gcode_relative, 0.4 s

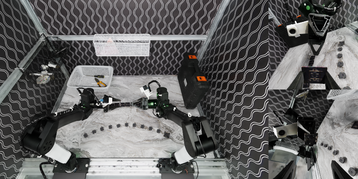R 298 -56 211, 5 99 -13, 45 -14 -88, 66. L 305 37 208, 10 -99 -13, -93 -5 -36, 37. Camera -125 -62 879, 63 0 -78, 0 -100 0

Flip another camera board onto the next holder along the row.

T1 G91 G1 X0.0 Y25.3 Z-0.3 A2.5 B1.4 C1.5 S66.2
T2 G91 G1 X0.5 Y-15.0 Z0.8 A-3.0 B-2.1 C-2.8 S31.6
